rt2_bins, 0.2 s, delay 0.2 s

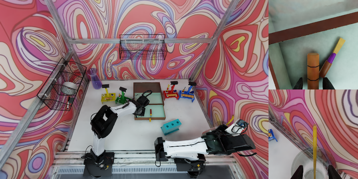R 101 -467 266, 61 -70 -37, -75 -66 1, 36. L 325 22 43, 34 -9 -94, -23 -97 1, 26. Camera -122 58 885, 64 0 -77, -1 -100 -1

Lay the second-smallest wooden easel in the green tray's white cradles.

0 128 128 128 128 128 128 153 128 128 128 128 128 128 180
